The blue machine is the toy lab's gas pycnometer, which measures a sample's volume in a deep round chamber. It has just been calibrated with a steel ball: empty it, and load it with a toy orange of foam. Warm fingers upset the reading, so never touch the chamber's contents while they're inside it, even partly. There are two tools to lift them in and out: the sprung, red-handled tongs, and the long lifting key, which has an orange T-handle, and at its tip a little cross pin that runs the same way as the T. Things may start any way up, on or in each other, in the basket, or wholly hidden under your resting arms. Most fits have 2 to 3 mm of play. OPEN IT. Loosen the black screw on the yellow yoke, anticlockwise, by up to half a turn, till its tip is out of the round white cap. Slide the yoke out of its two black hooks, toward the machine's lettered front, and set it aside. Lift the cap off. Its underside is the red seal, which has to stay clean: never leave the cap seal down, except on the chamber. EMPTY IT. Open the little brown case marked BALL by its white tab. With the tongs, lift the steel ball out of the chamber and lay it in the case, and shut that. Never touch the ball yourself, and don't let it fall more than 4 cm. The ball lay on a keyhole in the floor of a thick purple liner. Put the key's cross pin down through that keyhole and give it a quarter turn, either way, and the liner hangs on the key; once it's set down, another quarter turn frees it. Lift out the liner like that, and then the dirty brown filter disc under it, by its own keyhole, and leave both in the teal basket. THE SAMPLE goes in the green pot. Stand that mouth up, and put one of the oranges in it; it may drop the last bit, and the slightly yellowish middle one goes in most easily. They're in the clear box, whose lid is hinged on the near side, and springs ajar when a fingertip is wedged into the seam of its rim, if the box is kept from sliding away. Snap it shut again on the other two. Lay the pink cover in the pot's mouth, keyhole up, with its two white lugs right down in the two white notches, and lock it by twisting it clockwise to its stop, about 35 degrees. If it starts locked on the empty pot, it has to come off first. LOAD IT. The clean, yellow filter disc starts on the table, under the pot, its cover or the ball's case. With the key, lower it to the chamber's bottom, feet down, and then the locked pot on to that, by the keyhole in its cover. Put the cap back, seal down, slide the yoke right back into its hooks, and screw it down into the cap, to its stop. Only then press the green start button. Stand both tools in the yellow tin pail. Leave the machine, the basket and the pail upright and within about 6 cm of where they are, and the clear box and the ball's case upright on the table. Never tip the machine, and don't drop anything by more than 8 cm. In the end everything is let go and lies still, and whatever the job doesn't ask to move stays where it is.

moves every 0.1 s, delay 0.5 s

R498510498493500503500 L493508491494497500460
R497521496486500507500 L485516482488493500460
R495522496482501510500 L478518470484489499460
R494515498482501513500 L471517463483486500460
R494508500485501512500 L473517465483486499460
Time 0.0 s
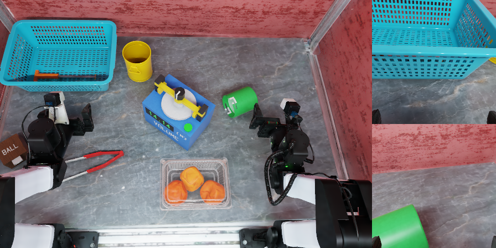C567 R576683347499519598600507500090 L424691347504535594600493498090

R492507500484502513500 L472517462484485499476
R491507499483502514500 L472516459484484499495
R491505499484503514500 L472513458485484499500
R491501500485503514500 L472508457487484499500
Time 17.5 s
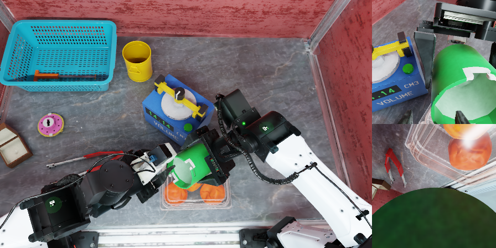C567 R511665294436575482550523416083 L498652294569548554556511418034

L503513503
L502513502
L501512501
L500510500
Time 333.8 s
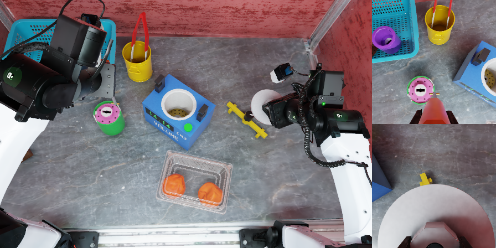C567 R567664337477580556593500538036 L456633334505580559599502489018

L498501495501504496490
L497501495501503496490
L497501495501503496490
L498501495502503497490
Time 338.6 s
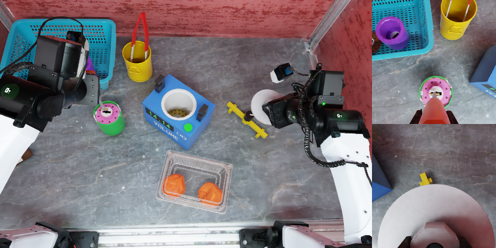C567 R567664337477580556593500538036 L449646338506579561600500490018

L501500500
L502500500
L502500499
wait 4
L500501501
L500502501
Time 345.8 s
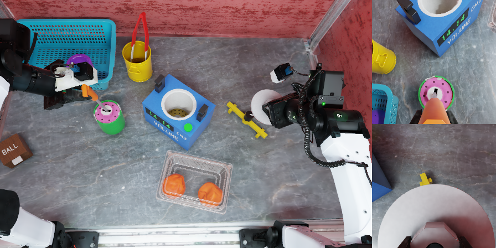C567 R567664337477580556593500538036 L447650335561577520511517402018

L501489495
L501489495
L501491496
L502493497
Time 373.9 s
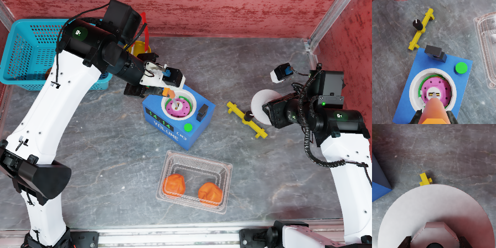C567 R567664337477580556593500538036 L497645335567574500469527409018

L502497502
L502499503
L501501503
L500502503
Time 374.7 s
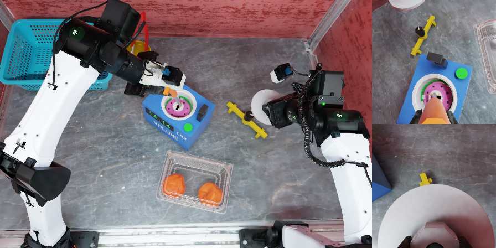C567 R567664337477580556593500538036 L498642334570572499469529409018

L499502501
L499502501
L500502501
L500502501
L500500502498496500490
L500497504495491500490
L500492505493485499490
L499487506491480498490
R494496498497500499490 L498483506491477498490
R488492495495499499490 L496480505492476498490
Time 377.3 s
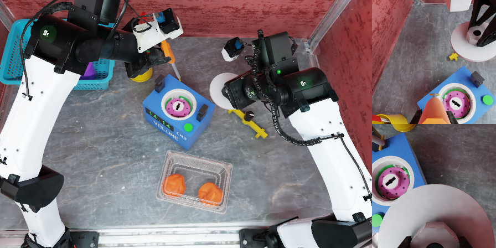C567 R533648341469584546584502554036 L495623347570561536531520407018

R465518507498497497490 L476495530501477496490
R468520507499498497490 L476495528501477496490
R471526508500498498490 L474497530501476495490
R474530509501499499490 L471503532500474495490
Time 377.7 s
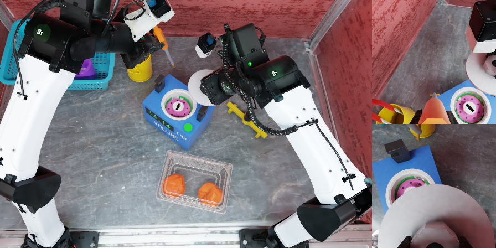C567 R518649343467584542580501561036 L491621354565559548548518414018

R483535509 L468508533499473495490
R491542507 L466507532500472495490
R496538506 L466508531500472495490
R497526506 L467508529501473495490
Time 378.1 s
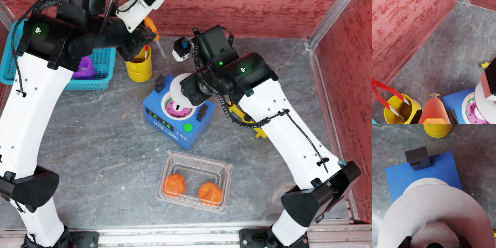C567 R507656343466586537576501565036 L485624362556559558565513425018

R496510506503501500490 L473501523503478496490
R496503506503501500490 L475501519503480497490
R497502503 L478499517503482497490
R499503502 L479501515502484498490
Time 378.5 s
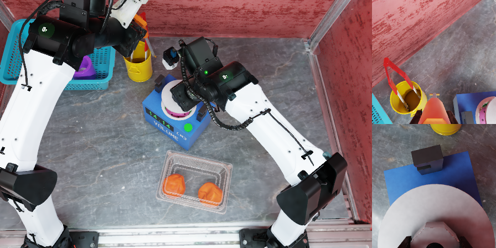C567 R505667343467588535575502566036 L478631369545562564578507438018

R499504501 L480501514502485498490
R499504501 L481502513502486499490
R499504501 L485503511502489500490
R500504500 L486503510502490500490
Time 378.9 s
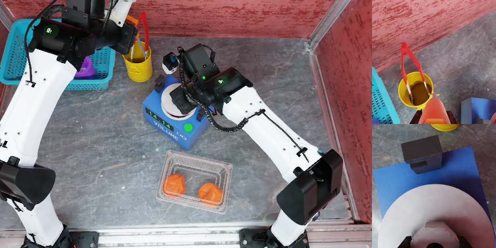C567 R504669344466587537576501565036 L472636374536564568588502452018

R501504500 L487503511502491501490
R501504500 L486505511502490501490
R501504500 L486506511502490501490
R500503500 L486508511501491501490
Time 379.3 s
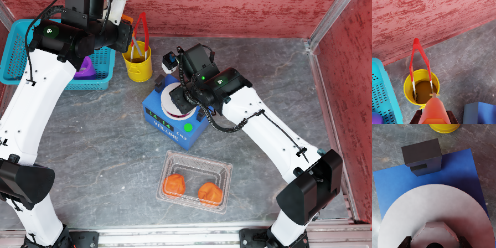C567 R503669345467586538576500565036 L470638375532564570591500459018

R500503500 L488505510502492501490
L489502510503493501490
L490502509503493501490
L491502508502494502490
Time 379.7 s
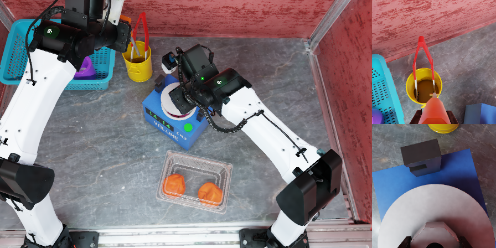C567 R504669345468587538576500565036 L468639376529565570593498463018

L491500508503494502490
L491499508503494502490
L493500507503495501490
L495500505502497501490
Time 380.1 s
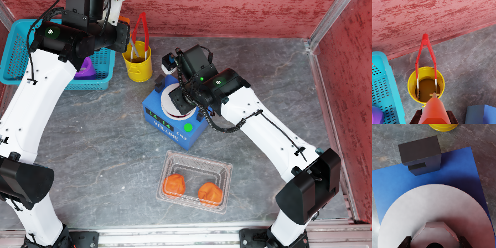C567 R504670345468587538576500565036 L468640376529565570593498464018

L496501503
L498498501
hold
hold
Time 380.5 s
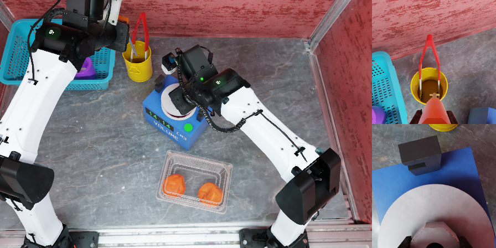C567 R504670345468587538576500565036 L466640378525564573595499467018

hold
hold
hold
hold
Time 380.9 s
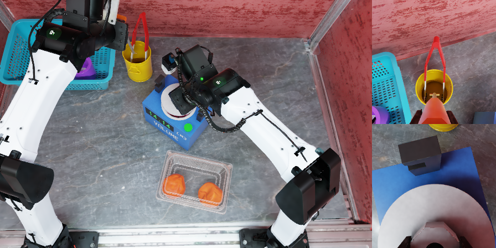C567 R504670345468587538576500565036 L465640379523563574595500469018

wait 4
L502500501501500499490
L502500504504500498490
L503506506505500498490
L503508507507500497490
L502507507509500497490
L502505507510500496490
L502504507511500496490
L502504508512500496490
L502506508512500496490
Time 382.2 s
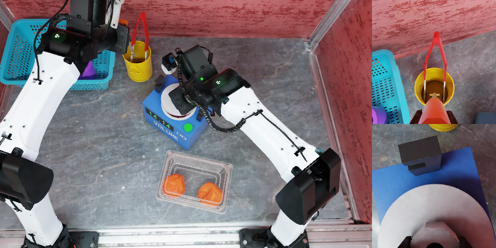C567 R504670345468587538576500565036 L465647380523564573595501469018

L502507509512500496490
L502507509512500496490
L502507509512500496490
L502508508511500496490
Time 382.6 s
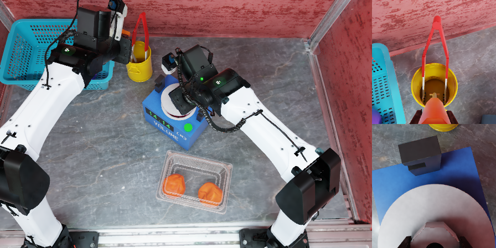C567 R504670345468587538576500565036 L466657380524562575595501469018

L502509507510500496490
L502508506508500497490
L501510504506500498490
L501507504504500498490
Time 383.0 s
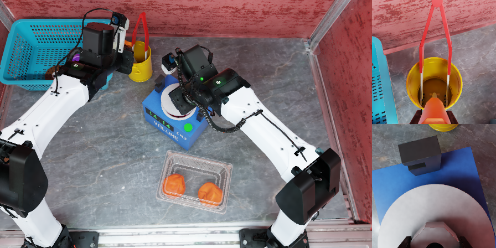C567 R504670345468587538576500565036 L466669380525558578595501469018

L501507503
L501504503
L501503503
L501502503
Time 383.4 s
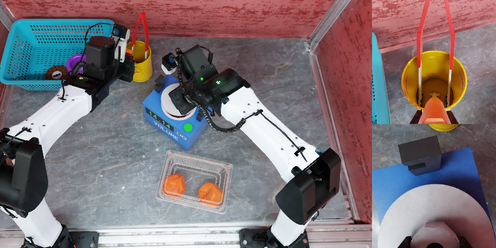C567 R504670345468587538576500565036 L466674380525554580595501469018

L501502503
L500503503500500500535
L500503502500500500535
L500504502499500500524
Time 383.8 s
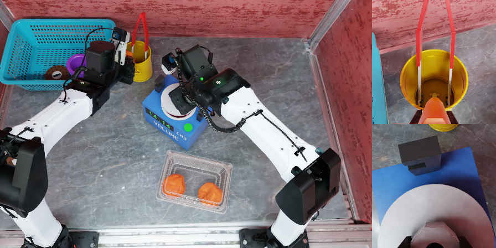C567 R504670345468587538576500565036 L466675380526553581595501469018

L500505501
L500505501
L501504501
L501502500
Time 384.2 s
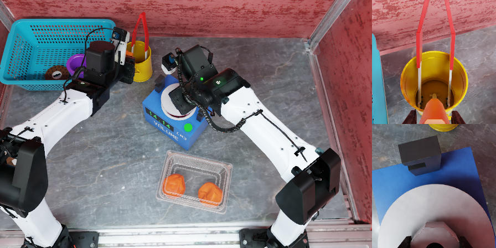C567 R504670345468587538576500565036 L466674381526552582595501469050

L499497496
L498493493
L496487485
L493480478498500500500
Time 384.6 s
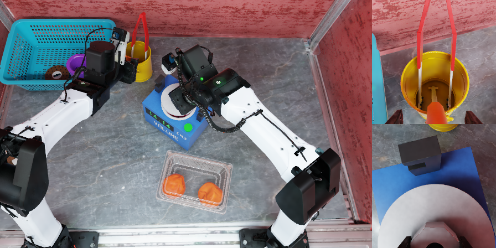C567 R504670345468587538576500565036 L466675381526552581595501469051

L491471472
L491464471501500499500
L492470476
L493480480
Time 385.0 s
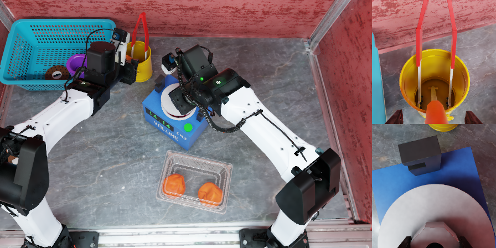C567 R504670345468587538576500565036 L465676380526554580595501469051

L495492486
L496498489
L497498490
L498496491
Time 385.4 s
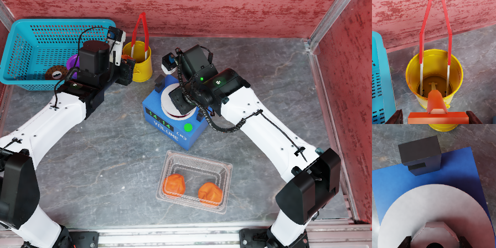C567 R504670345468587538576500565036 L464666374526551582595501469051

L498494492
L498494492
L498494494
L499496496
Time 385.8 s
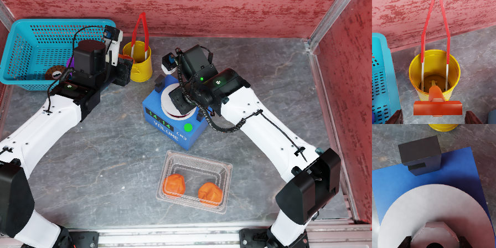C567 R504670345468587538576500565036 L463666373526553581595500469051

hold
L500503499
L500502500
hold
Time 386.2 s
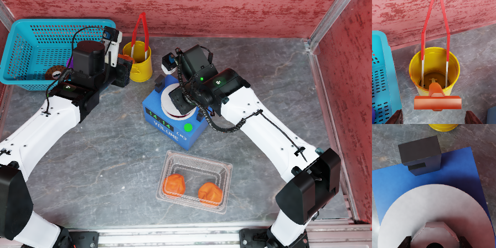C567 R504670345468587538576500565036 L463664371526553581595500469051

hold
hold
R500501501
R501503502501500501490
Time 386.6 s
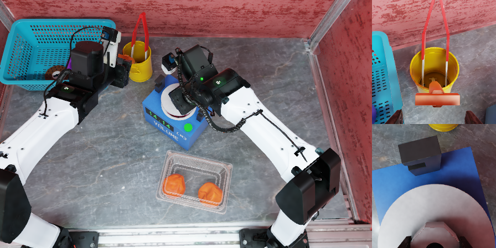C567 R504670345468587538576500565036 L462664371526553581595500469051

R501508502
R502512501
R502512499
R501509500
R501504500
R501501500
R502501498
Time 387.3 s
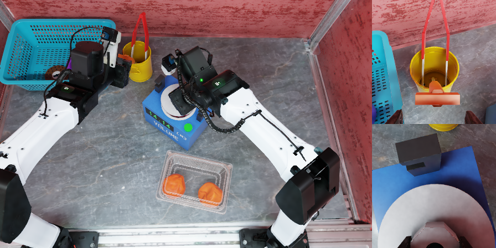C567 R504673345468587537576500565036 L462664371526553581595500469051

R502501498
R502501498
R502501498
R502501498500500500514
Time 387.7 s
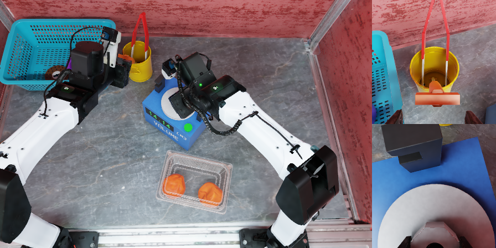C567 R504676345468587538576500565036 L462664371526553581595500469051

R502501498499500500510
R502501498499500499507
R502499498
R502499498
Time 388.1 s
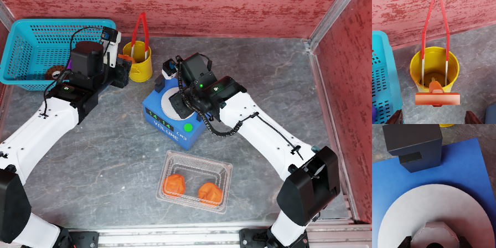C567 R504676345467586539576500565037 L462664371526553581595500469051

R502499498
R503498496498500499500
R505496494497500498500
R507486491496500497500
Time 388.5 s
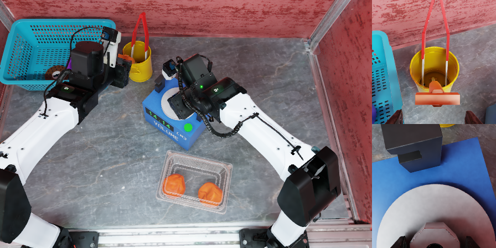C567 R504677345467586539576500565046 L462664371526553581595500469051

R509477488495500496500
R507461491497500498500
R505452494
R503456499501500501500
R500465502502500501500
R501485500
R501496499
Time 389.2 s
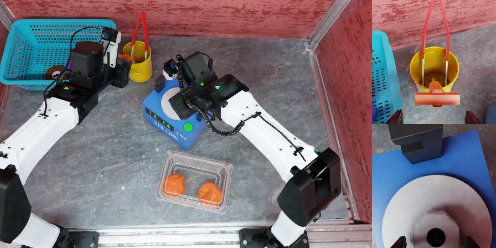C567 R505672343469588536576500565046 L462664371526553581595500469051

R501504500
R500505501
R499504502
R499504502
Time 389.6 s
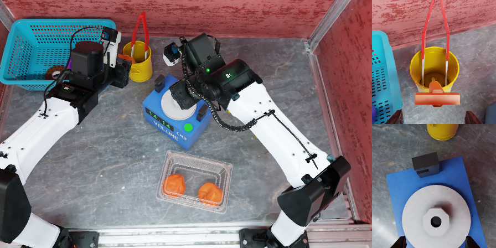C567 R505657344466585540576500565046 L462664371526553581595500469051

R499503503
R499503503
R499502502
hold
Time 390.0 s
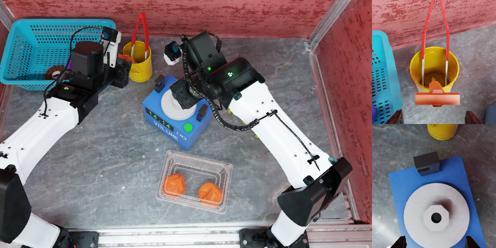C567 R505657343467586539576500565046 L462664371526553581595500469051

hold
hold
hold
hold
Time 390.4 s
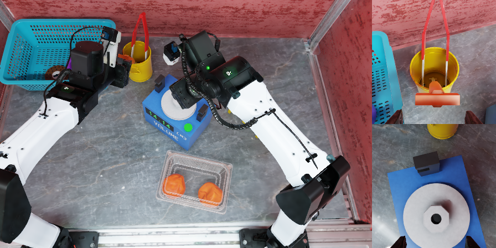C567 R505658343468587538576500565046 L462664371526553581595500469051

hold
R512498493496498497500 L496504491498500502507
R523497485491497493500 L491508482494500504507
R534492486491495493500 L484510470491500505508
R538490488491494494500 L478510458488501507505
R535493489492494496500 L476509455489501507500
R536498490495493498500 L475509453488501507500
R536505491497493500500 L475512451487502507500
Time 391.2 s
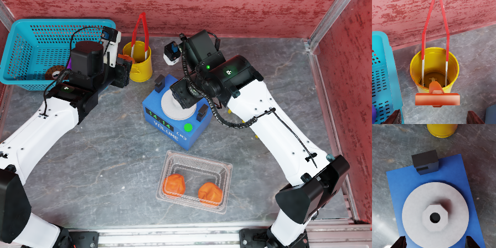C567 R507657343469588537576499565046 L462664370526554580595500469058

R534506491498493501500 L476514452487502507500
R534504491501494503500 L476512453488503506500
R532503492505494504500 L478511453488503505500
R531506491505494505500 L479511454489503505500
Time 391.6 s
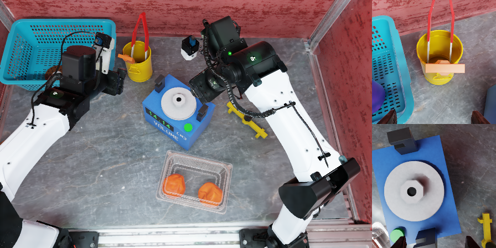C567 R520653344473591532574499567046 L456663361523560577595502470062

R531508493506494505500 L479511454489503504500
R530511495506495505500 L480511455489503504500
R530514494505495504500 L479511455489503503500
R518508495505495504500 L486512464490503503500
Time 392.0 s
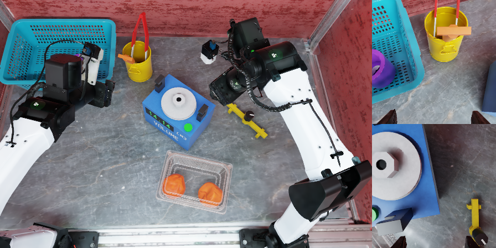C567 R535659342474593527573501568046 L448662348520567571595504470062

R516509495505496504500 L486513464490503502500
R517513494506496504500 L486513462489503502500
R523520491505497504500 L482512458489503502500
R518513493505498504500 L487511464491503502500
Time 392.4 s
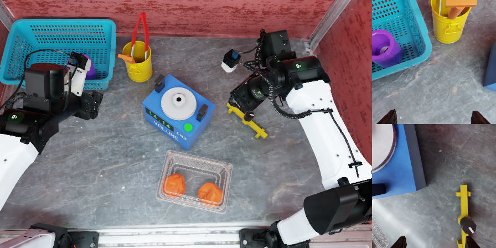C567 R547665341472592528573501568046 L443661340519571568595504469062

R515514495506497504500 L488512463491504501500
R513518495506497504500 L488514462489504501500
R516525493506497505500 L484514458488503501500
R512518495505498504500 L491513465490503501500
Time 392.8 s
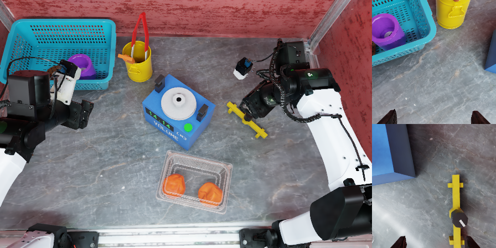C567 R556671340471591529573502569046 L437660332518575564595504469062

R509516497506497504500 L495512470492504500500
R505514498507496503500 L498511475493504500500
R505518496506496503500 L497511478493503499500
R506517496505497503500 L498511480493503499500
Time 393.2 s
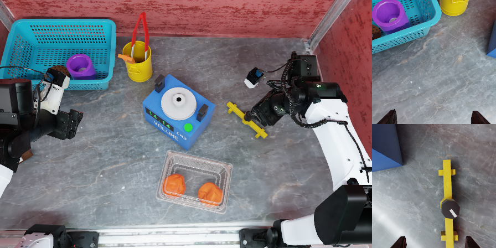C567 R563680338470590530573502568046 L432660324517578561595503469062

R504512498506497503500 L499510482494503499500
R499506498505497503500 L501509484495503500500
R498507497503497503500 L502507486496503500500
R497506496502498503500 L503507488497502500500
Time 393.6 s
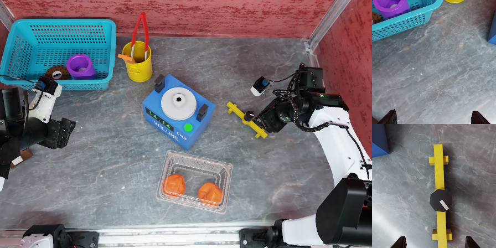C567 R568687338469589532573501568046 L430660319517580558595502468062

R498508494501498503500 L503507489497502499500
R498511493501499504500 L503507489497502499500
R497511493500498504500 L502507489497502499500
R497511493500498504500 L502507491497502500500
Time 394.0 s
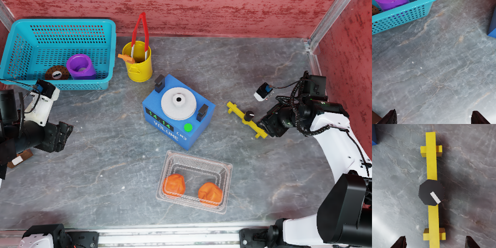C567 R571690338468588536572498569046 L429660317518581556595502468062

R496509494500498503500 L501507493497501500500
R495509493499499503500 L501505496
R494508493499499503500 L501503498
R494506493499499503500
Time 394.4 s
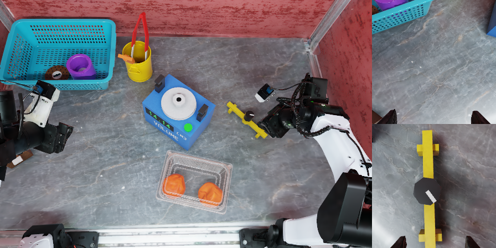C567 R572693338468587537573498569046 L429660316518581556594501467062

R494506493498499503500
R494506493498499503500
R495504494499499503500
R496503496
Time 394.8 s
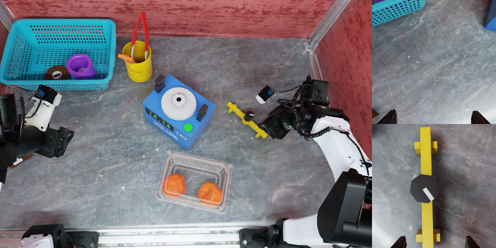C567 R573693338468587538572497569046 L429662315519583553594500466062

R497500498
R499498500
R500498501
hold
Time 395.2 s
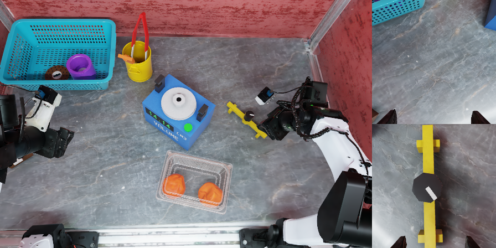C567 R572695337466587536572499569046 L429662314519583553594500466062

hold
hold
R499502503
R498505506502500499500
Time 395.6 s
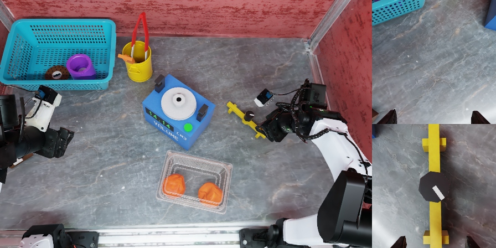C567 R571695336465586536572500570046 L429662314519583553594500466062

R496515508
R495525509502500499500
R492533509500500500500
R490535509498500500500
R491527509
R493520507498501499500
R496512505
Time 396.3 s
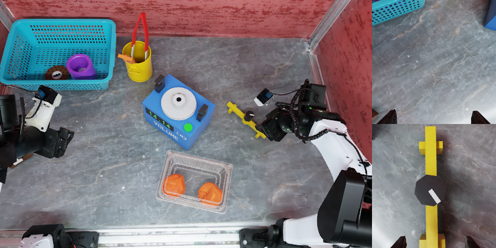C567 R571697338465585539571498570046 L429662314519583553594500466062

R498508503
R499507501
R499507501
R499507500
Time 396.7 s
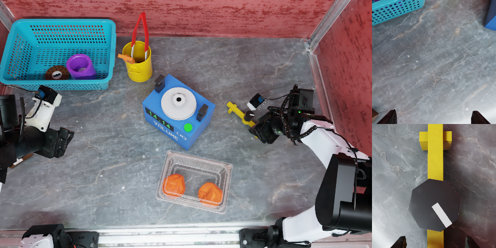C567 R568706339464586537570500571046 L429662314519583553594500466062

R499507500
R500506499
R501504500
R501501501500501500460
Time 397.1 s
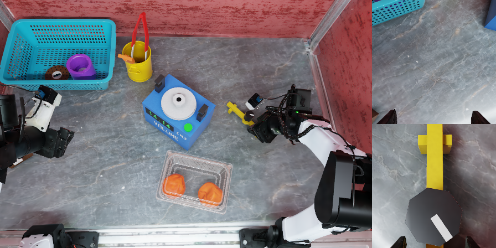C567 R568706340463585537571499571046 L429662315519583553594500466062

R501500501500500500460
R500500500500500500473
R500500500500500500486
R500500500500500500486
